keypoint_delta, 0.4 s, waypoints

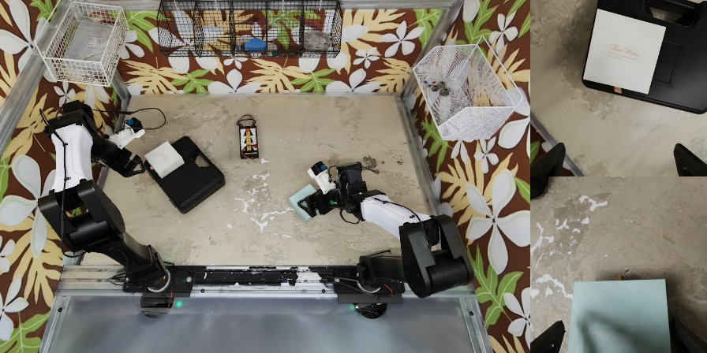R 134 880 417, -58 73 36, 75 31 58, 94. L -412 753 479, 20 95 24, 81 -2 -58, 94. Camera 928, -1 87 49, 100 2 0

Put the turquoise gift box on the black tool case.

R493499495501505504513500507 L477478448505499519484496502
